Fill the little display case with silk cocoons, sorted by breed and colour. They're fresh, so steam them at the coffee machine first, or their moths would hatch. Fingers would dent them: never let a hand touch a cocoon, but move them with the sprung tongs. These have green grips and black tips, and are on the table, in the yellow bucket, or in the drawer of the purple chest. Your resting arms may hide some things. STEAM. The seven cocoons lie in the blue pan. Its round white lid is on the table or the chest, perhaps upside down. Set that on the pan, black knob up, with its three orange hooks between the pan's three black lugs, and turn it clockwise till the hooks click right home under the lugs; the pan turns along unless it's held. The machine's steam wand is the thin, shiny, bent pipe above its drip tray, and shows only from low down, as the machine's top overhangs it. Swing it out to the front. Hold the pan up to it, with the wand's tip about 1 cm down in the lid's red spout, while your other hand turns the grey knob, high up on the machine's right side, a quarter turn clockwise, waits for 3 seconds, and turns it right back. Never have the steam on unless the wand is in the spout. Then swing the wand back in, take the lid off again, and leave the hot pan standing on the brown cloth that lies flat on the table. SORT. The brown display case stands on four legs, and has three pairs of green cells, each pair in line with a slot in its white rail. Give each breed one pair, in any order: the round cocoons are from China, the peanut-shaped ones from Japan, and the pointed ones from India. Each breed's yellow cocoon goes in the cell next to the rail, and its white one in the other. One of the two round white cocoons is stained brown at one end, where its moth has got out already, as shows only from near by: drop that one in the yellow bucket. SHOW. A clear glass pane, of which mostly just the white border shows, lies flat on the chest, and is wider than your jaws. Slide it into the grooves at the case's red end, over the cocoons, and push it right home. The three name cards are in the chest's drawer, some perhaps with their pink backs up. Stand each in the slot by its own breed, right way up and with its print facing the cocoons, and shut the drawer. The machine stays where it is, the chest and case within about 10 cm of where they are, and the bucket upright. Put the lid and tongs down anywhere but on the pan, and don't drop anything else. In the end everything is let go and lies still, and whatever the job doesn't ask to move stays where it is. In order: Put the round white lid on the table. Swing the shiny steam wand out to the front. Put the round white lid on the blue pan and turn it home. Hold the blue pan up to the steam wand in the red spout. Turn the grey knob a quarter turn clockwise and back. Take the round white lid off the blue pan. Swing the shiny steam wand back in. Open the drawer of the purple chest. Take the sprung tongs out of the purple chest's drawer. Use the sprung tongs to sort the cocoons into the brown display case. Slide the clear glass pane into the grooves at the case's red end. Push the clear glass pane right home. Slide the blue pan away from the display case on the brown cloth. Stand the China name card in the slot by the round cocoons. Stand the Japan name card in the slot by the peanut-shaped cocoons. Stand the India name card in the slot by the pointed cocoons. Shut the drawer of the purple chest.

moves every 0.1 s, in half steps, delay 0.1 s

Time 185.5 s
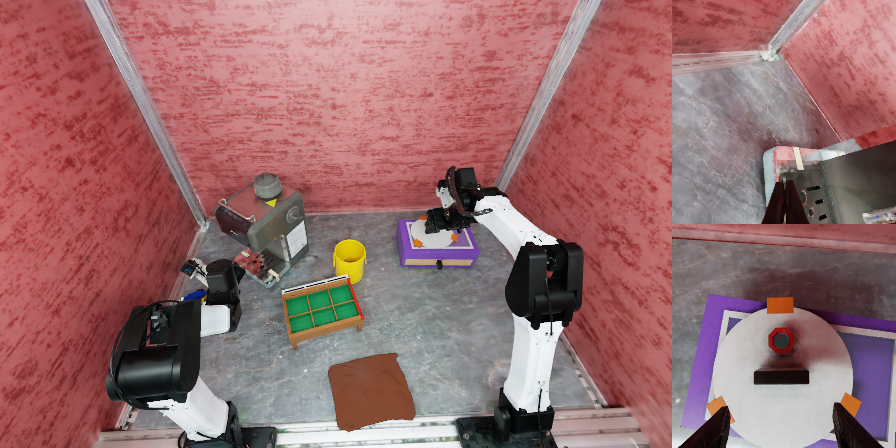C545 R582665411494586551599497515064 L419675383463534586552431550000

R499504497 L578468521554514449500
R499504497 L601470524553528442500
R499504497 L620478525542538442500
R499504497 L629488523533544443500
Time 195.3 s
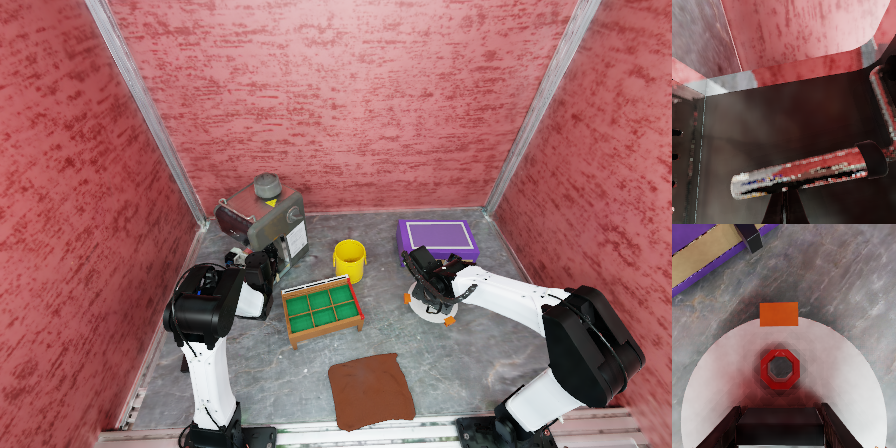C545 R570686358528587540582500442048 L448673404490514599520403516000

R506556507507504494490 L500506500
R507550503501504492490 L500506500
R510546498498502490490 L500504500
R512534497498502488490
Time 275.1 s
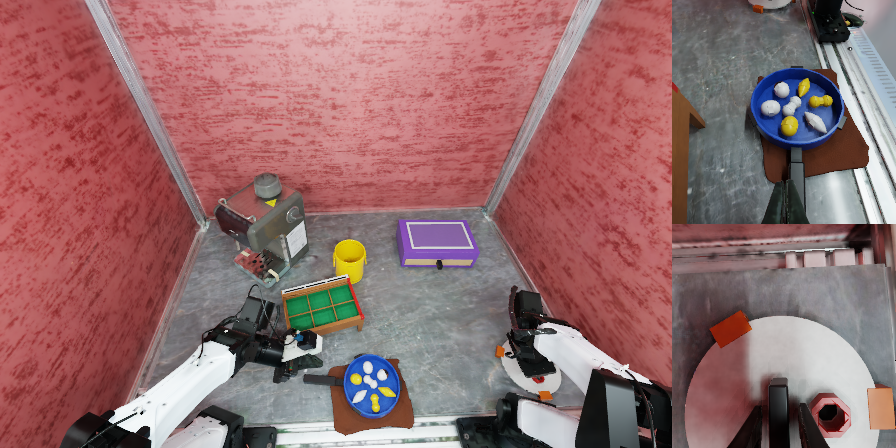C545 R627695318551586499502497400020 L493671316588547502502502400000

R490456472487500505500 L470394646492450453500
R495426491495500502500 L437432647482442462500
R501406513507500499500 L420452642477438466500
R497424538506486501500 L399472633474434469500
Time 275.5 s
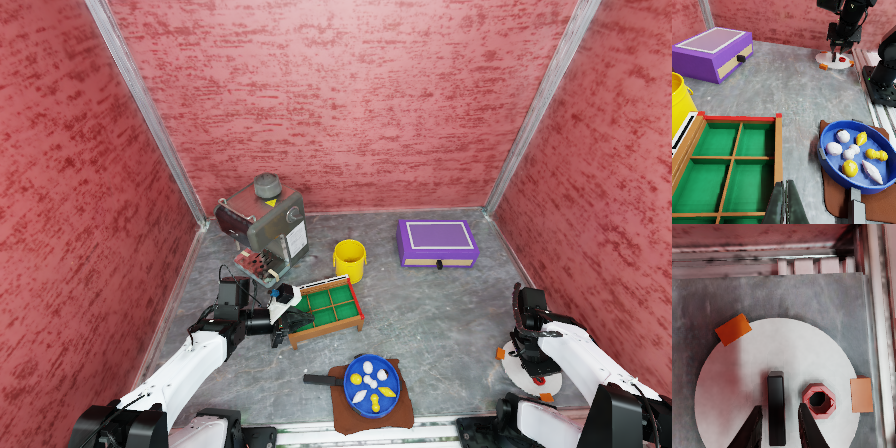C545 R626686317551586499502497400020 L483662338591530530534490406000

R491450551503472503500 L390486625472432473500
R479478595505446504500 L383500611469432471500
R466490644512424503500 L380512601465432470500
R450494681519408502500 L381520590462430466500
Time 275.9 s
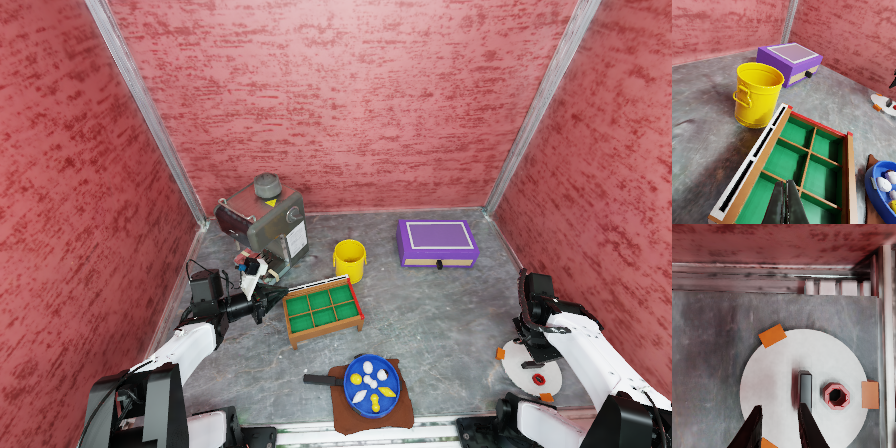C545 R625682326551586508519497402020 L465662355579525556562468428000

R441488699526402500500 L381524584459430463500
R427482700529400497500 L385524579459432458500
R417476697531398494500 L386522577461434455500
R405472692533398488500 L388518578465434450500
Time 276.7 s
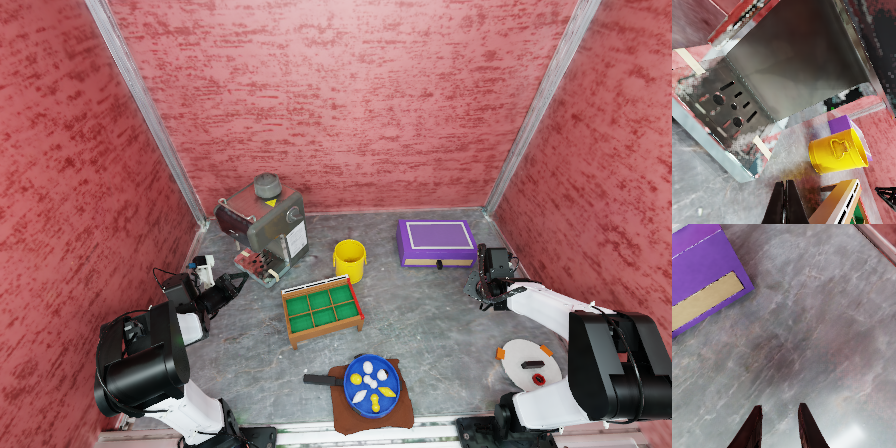C545 R602687371525579556590501457020 L432674375545528585557418497000

R383476622534418486500 L388488583491440435500
R405480590526438490500 L399480587499448436500
R422484569522454494500 L409470591507456438500
R446478551518470499500 L431468579511468455500
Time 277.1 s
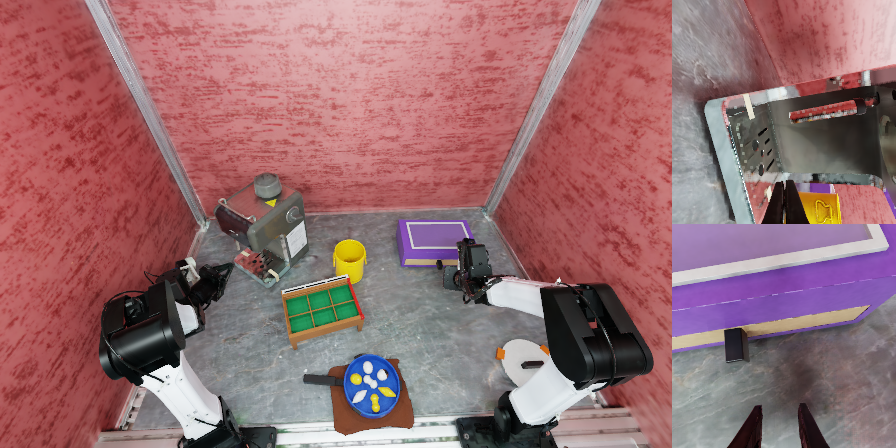C545 R590690381512574566599496487020 L419675386531523592526405515000

R462474543516478503500 L450472566513478469500
R469470537515484504500 L467476540511484485500
R472470534515486506500 L478482525509488493500
R473472532513488506500 L485486515507492499500
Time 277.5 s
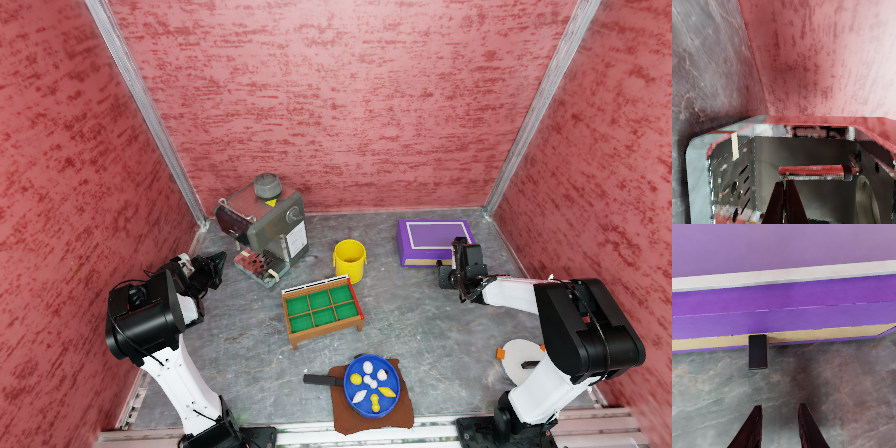C545 R588690383509573567599495491020 L414673393527517595512402514000

R474474530513488506500 L487490514506494501500
R478478525511490505500 L487492514507494503500
R485488515506494502500 L487492514507494505500
R491496507 L491494511507494505500
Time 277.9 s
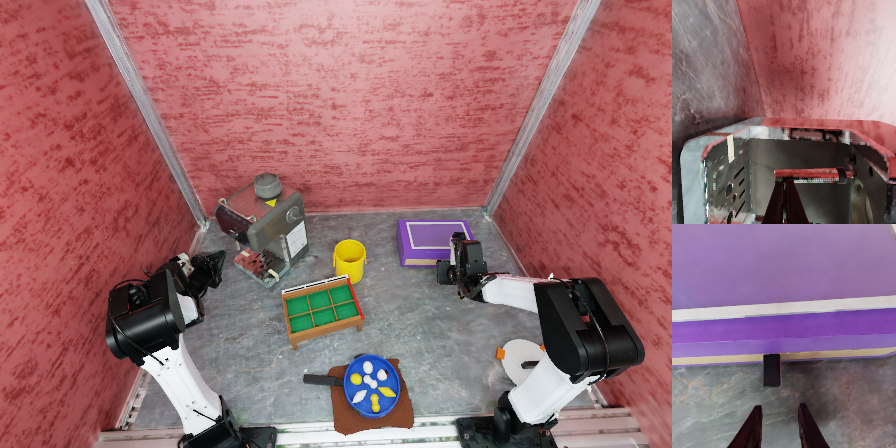C545 R586687386506570571600498495020 L413672394526516595511401513000

R495500502 L494496508
L498498504
R503502497
R503502497
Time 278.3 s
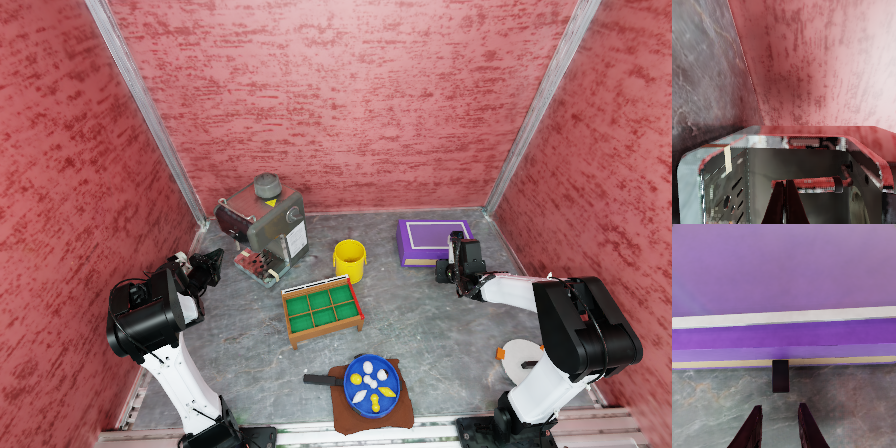C545 R585687387505569572600498496020 L412672394523514596512401511000

R503502497
R503502497
R501502498
R501502498
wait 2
R501502498499500502515 L503506519
R501502498499500502515 L506510537496498498500
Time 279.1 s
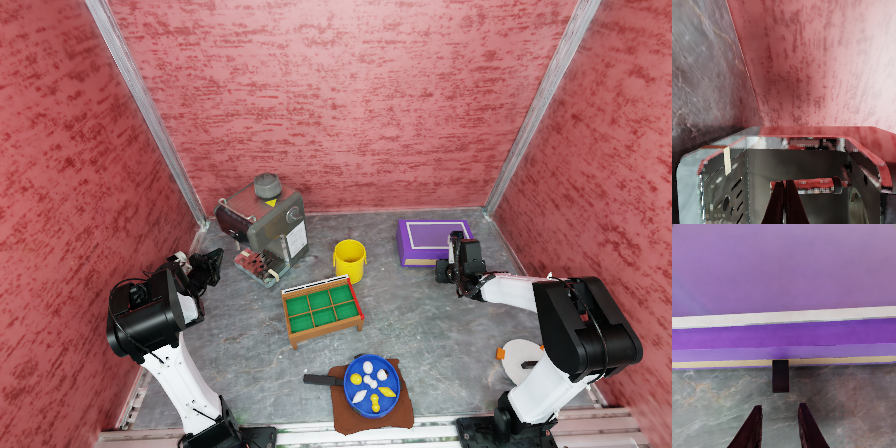C545 R585687387505570572600498496027 L412672395523514596512401511000

R500510511502500501508 L511512555
R501516524504500502500 L516512559
R502526536 L518514555496500498500
R502524542506500501500 L515516550496502498500
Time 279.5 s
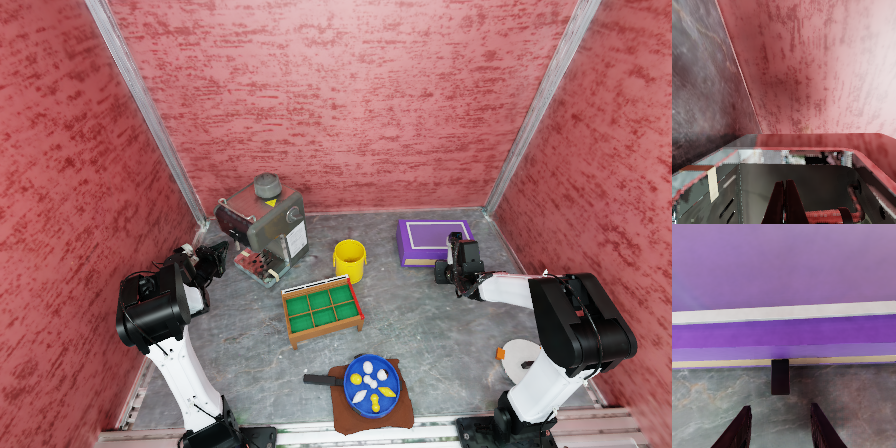C545 R585691388505571570600498496035 L415672404524513596514401510000

R502520542506500501500 L508514532
R502518540506500501500 L504512515
R503508529506500501500 L507506499497490497500
R505498519506500501500 L512500492501482498500
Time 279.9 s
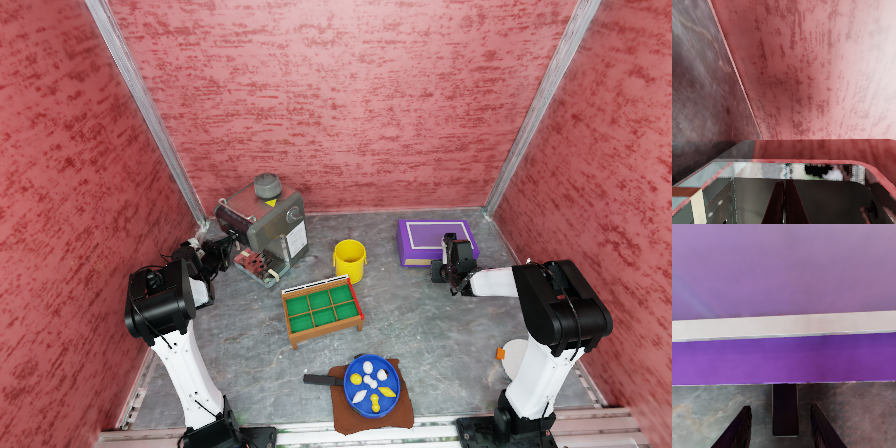C545 R584696393504572569600498496035 L416673409524513596514401510000

R506492511506500501500 L519502480501472498500
R506488511506500501500 L523494473501464498500
R506490511507502499500 L521478472505460498500
R508490512507502499500 L524462475509460499500
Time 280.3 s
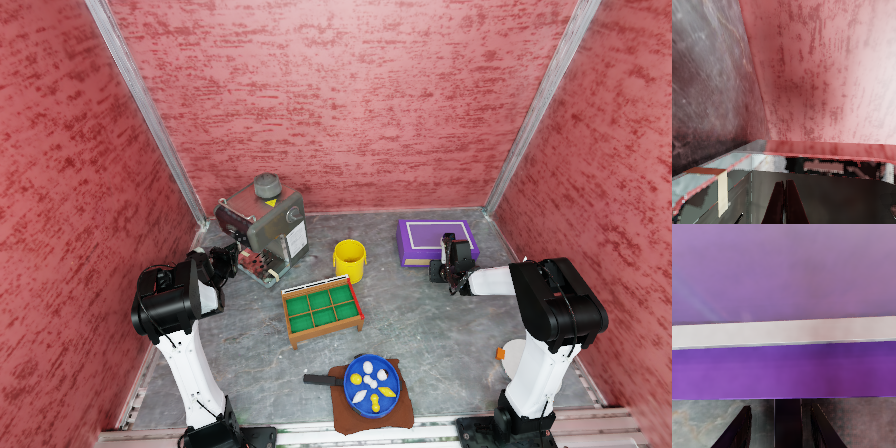C545 R584696393504572570600498497035 L420679405510518598510402517000

R507492509506502501500 L528462480511464500500
R506494507 L532466481509466499500
R504498502 L537466485509470499500
L540468489506474501500
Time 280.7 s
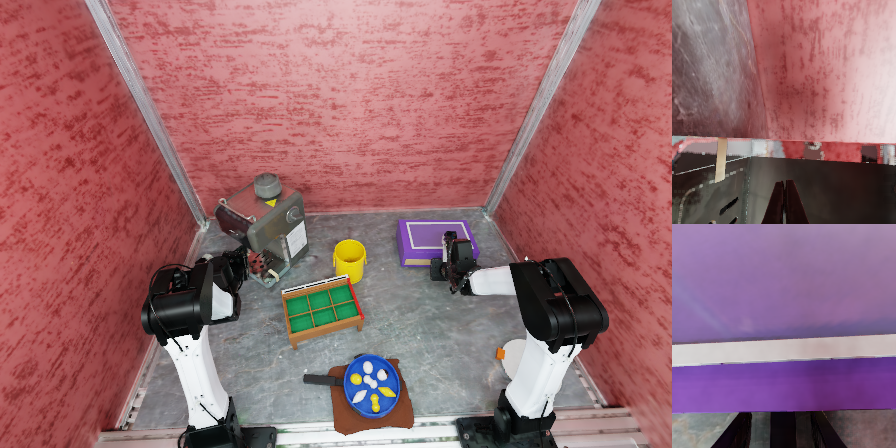C545 R585695394504570572600499496035 L428678403495518598509402518000

L539468495506480501500
L537470501506484501500
R499504497 L533474503505490498500
R499504497 L531472509505494498500
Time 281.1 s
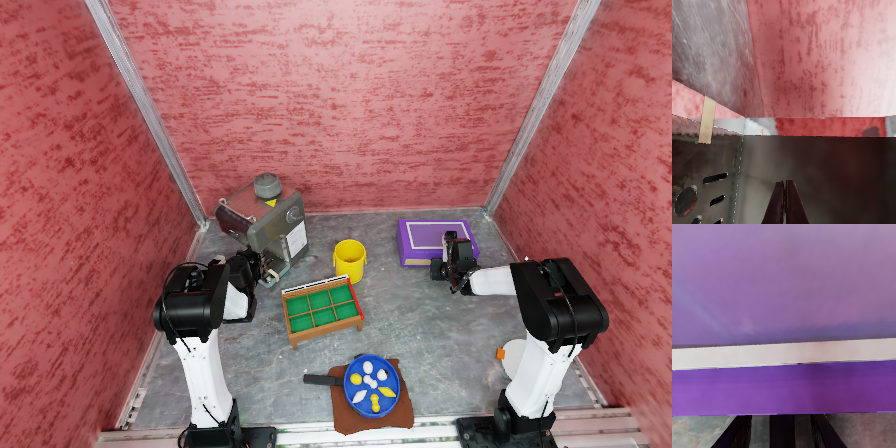C545 R585695395504569572600499496035 L436678403489517598509402518000

R499504497 L520472509505498498500
R499504497 L510474507
R499504497 L497472497507500499500
L490468489507500499500
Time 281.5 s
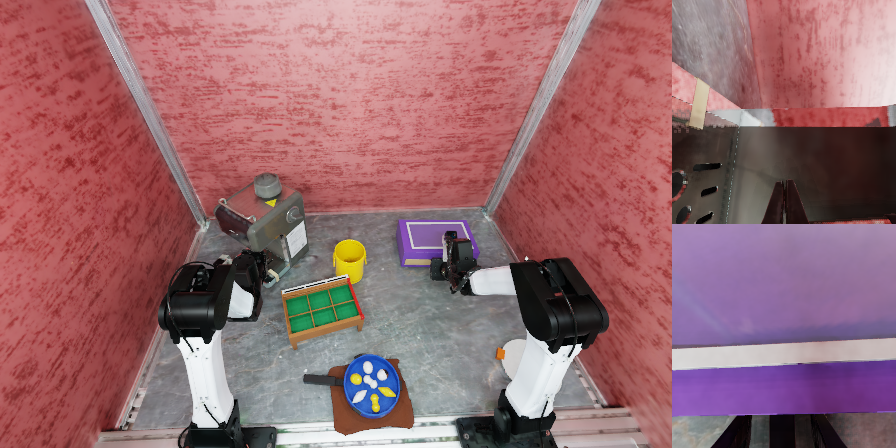C545 R585695395504569572600499496035 L438677404487517598508402518000

L494464469507500499500
L501462452509502499500
L500460445509500499500
L500462454509500499500
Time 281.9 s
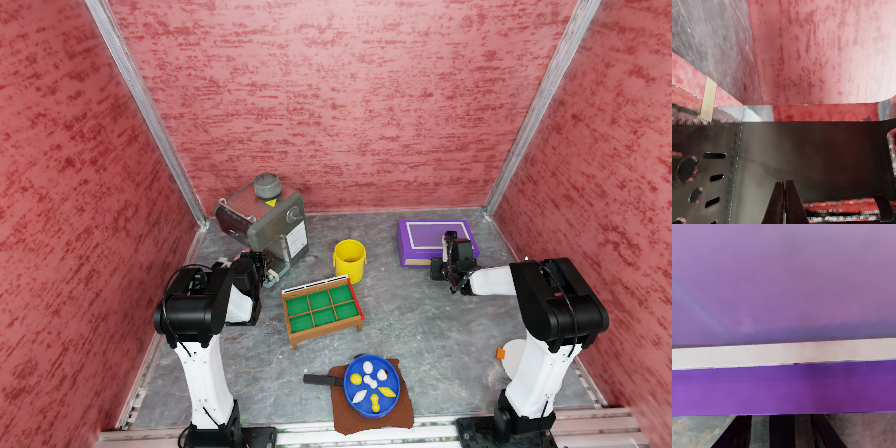C545 R585695395504569572600499496035 L438676398488517598508402518000

L502468470509500499500
L502472475507502499500
L504478476
L504480471
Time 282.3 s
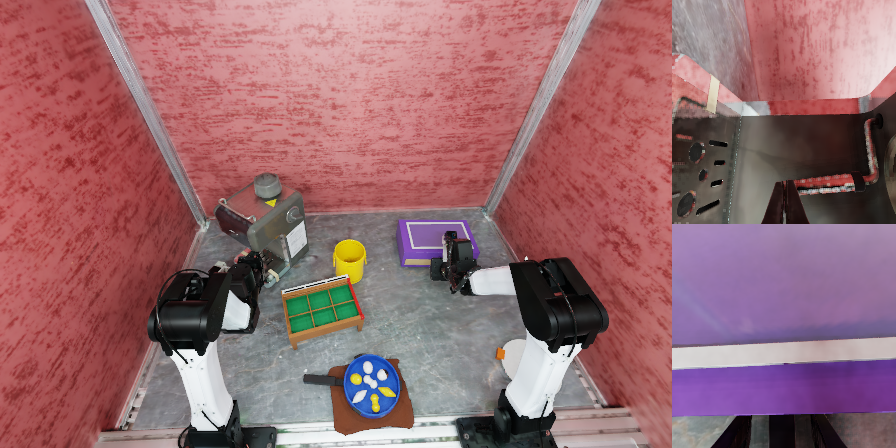C545 R585695395504569572600499496035 L438674395488516598508402517000

L505478474
L507478475503502499500
L506478476
L505480478
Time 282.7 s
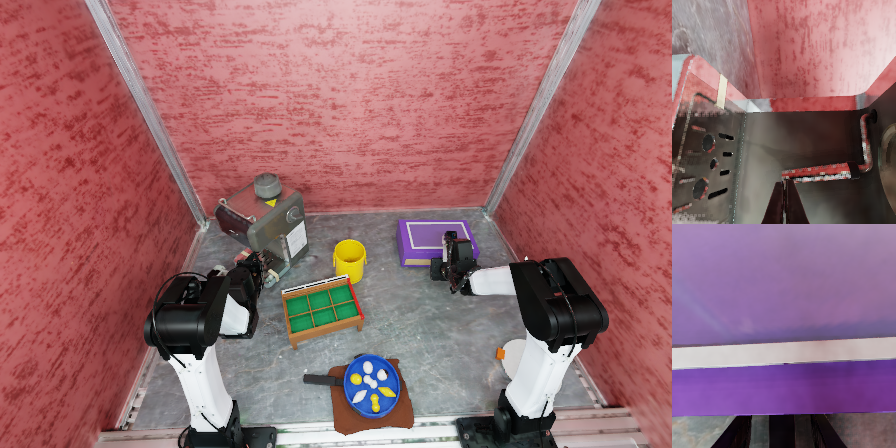C545 R585695395504569572600499496035 L438673391488515598508402516000

L503488482
L504492486
L503490488
L504488491
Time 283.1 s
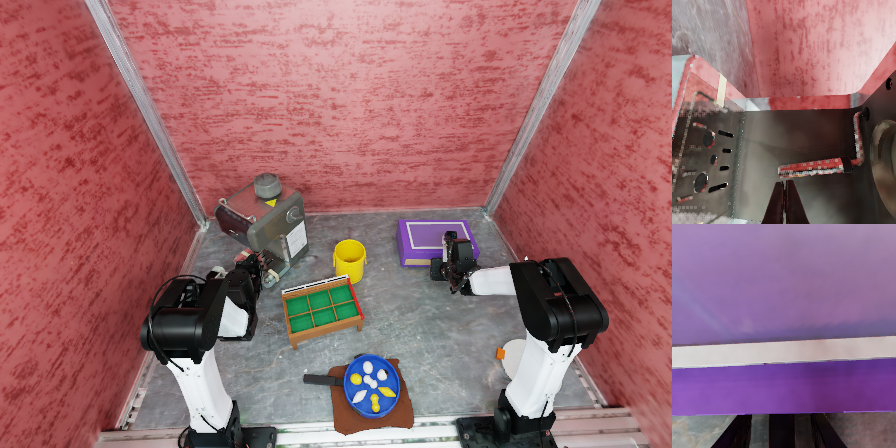C545 R585695394504570572600499496035 L438673390488515598508402517000

L504488491
L504488491
L503488493
L502492496
hold
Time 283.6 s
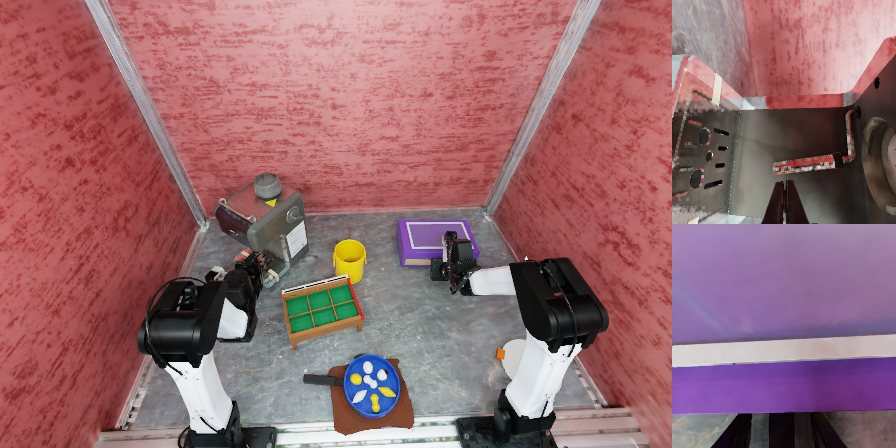C545 R585695394504570572600499496035 L438671389488514598508401515000

L501504498
L501506498
L501504498
hold
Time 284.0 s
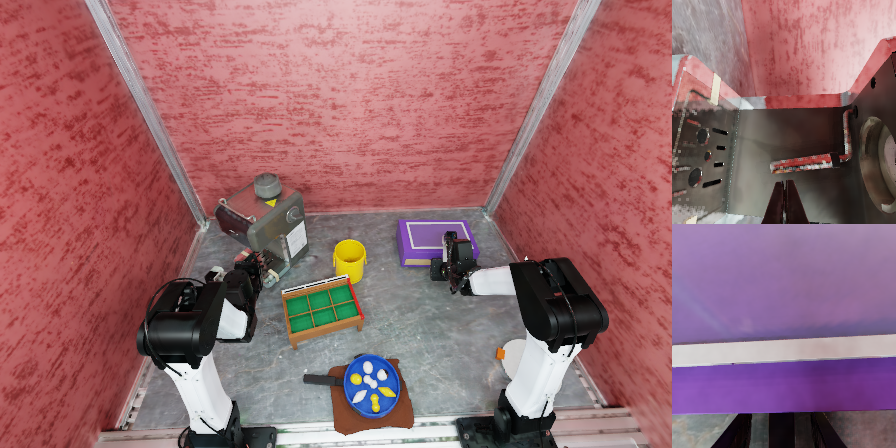C545 R585695394504570572600499496035 L438671389488514598508401515000

hold
R500500500500500500464
R500500500500498500464
R502500501501500498486
R498500499500498500486
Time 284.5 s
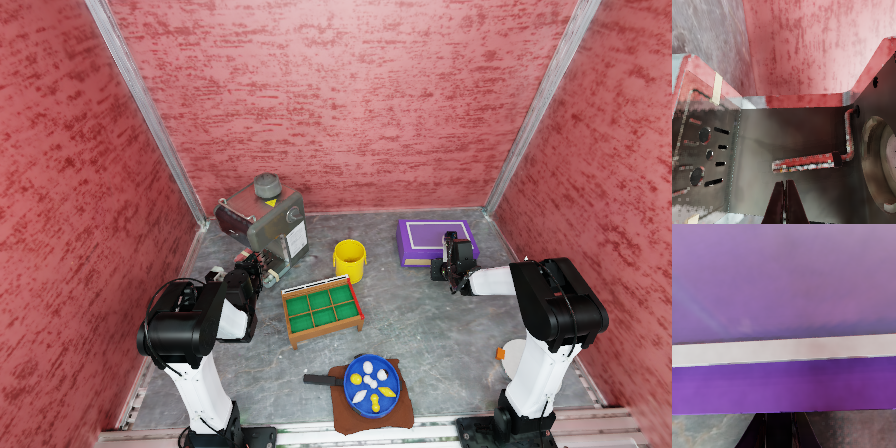C545 R585695394505569572600498495014 L438672389488515598508402516000

R498500499500498500486
hold
R498498475
R499496452502500501490
R497498425
R501498411
R502500414
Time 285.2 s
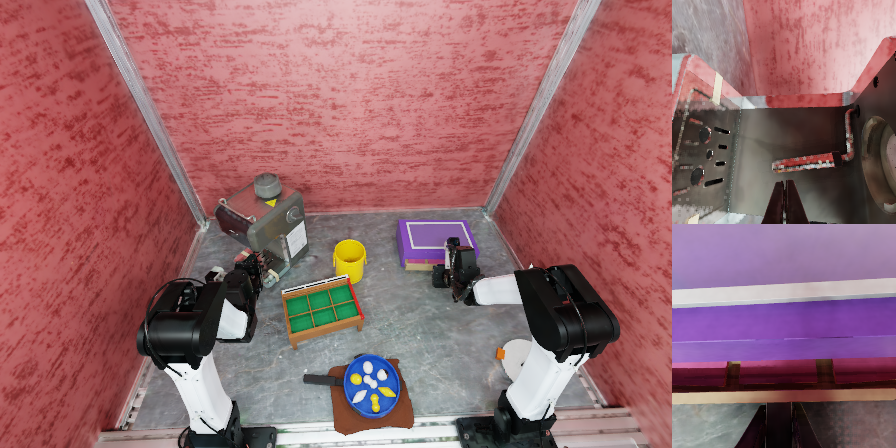C545 R585695385504568573600499496014 L438672389488515598508402516000

R502500425496504498490
R503500438
R502500460
R501500461
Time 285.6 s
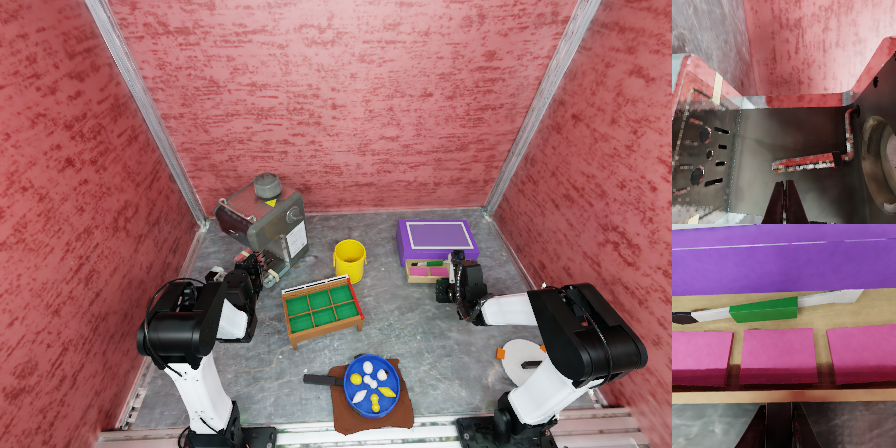C545 R585695375504568573600499496014 L438672389488515598508402516000

R501500463
R501500461496502498490
R500500465
R500500474
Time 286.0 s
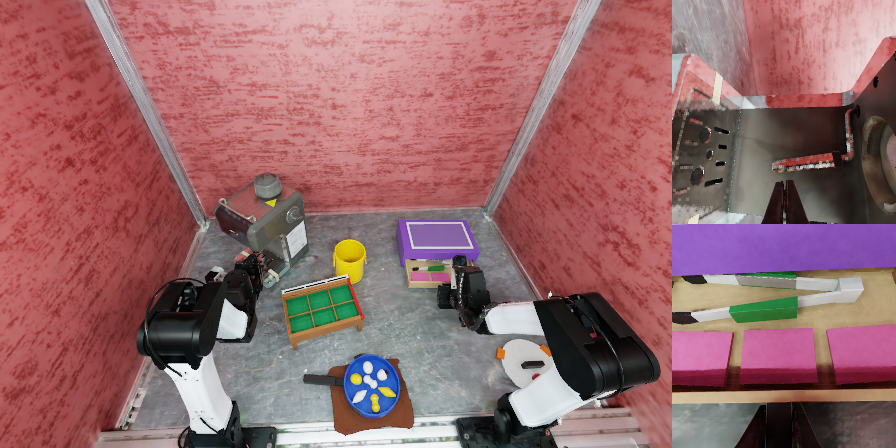C545 R585695371504568573600499496014 L438672389488515598508402516000

R499500476
R500500474
R501500472
R501500472
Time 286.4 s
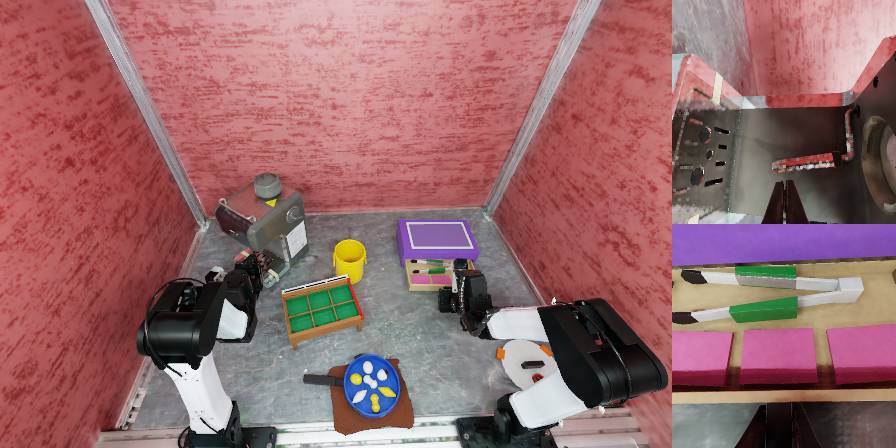C545 R584695368504568573600499496014 L438672389488515598508402516000

R501500478
R500500485
R500500489
R500500489
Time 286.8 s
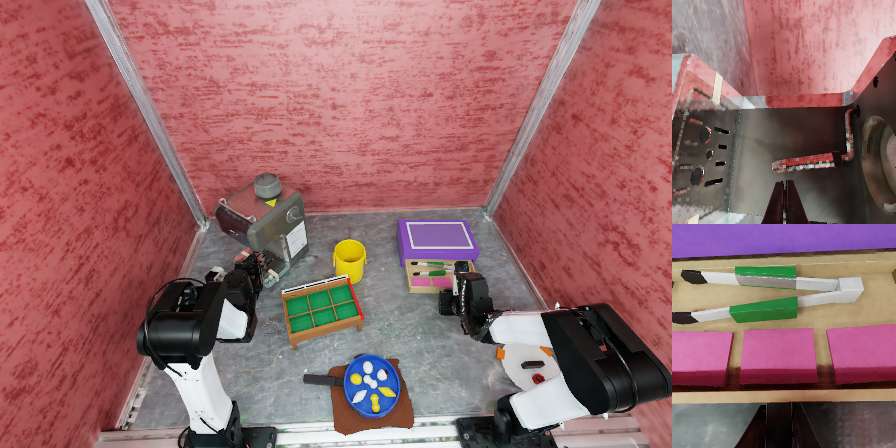C545 R584695367504568573600499496014 L438672389488515598508402516000

R500500489
R500500489
R501500492
R501500494
R502500496
hold
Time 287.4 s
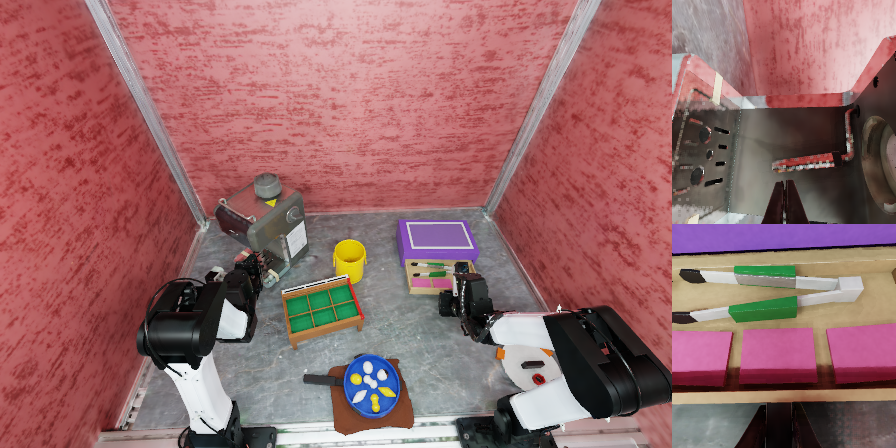C545 R584695366504569572600498496014 L438672389488515598508402516000

hold
hold
hold
R502500501500500500540
R502500501500500500540
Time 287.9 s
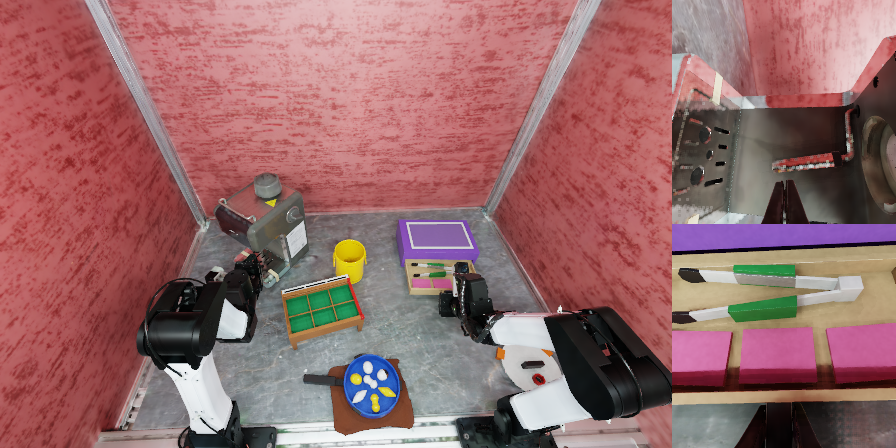C545 R584695365505570571600498496024 L438672389488515598508402516000

R501498503500500500535
R499492508504498502507
R501476498498500499500
R504464486490500498500
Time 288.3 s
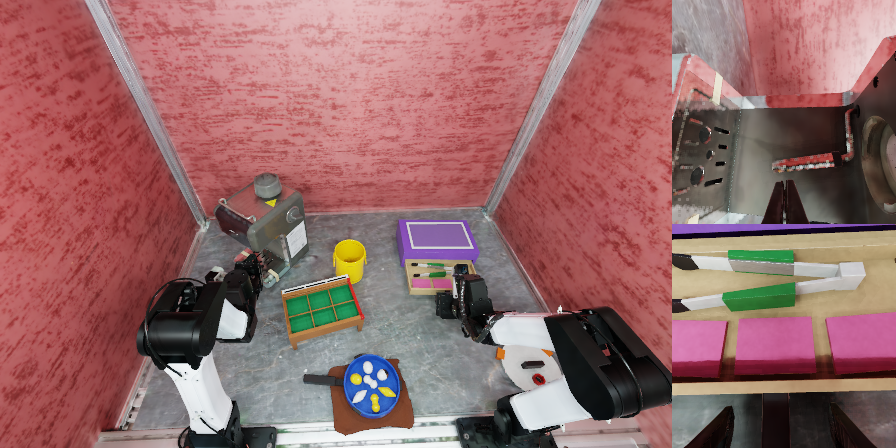C545 R585696364505572569600497496058 L438672389488515598508402516000

R502424501500500500500
R497398518510500502500
R496414531517496501500
R496440535520492498500
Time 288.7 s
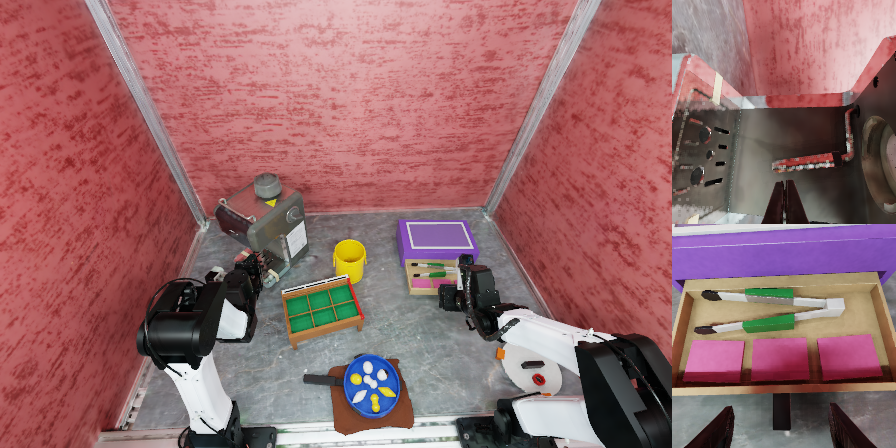C545 R584681366504567574600499496058 L438672389488515598508402516000

R499472537521488496500
R497478542528488497500
R499482543529488497500
R501494529523492497500
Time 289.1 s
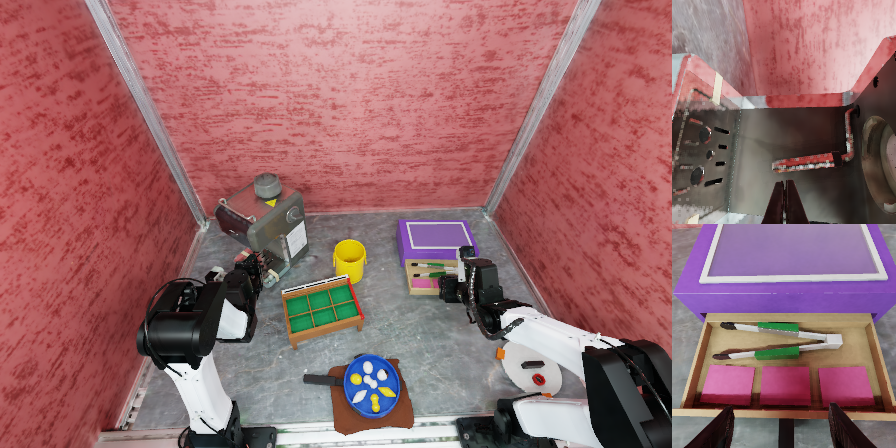C545 R584679370502561579600496500058 L438672389488515598508402516000

R502498520516494498500
R504502515512496498500
R506508511509496499500
R508514506507496499500
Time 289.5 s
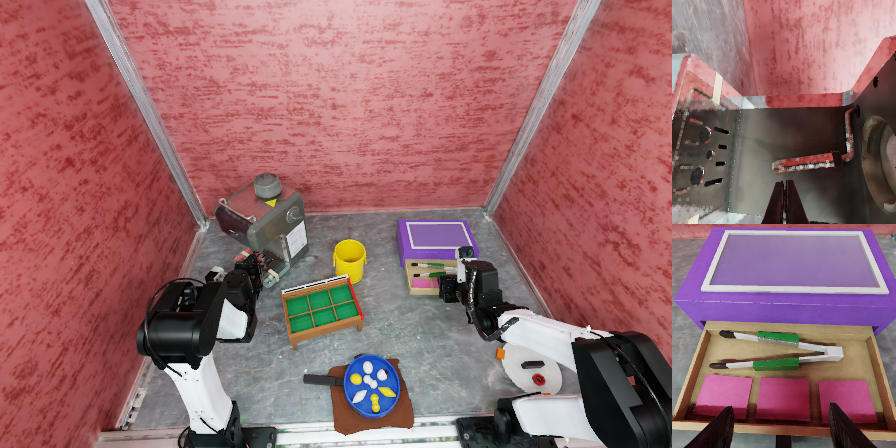C545 R584679372502557582600495501058 L438672389488515598508402516000

R507512505505498498500
R503504508504498500500
R501498509506498501500
R501498509506498501500
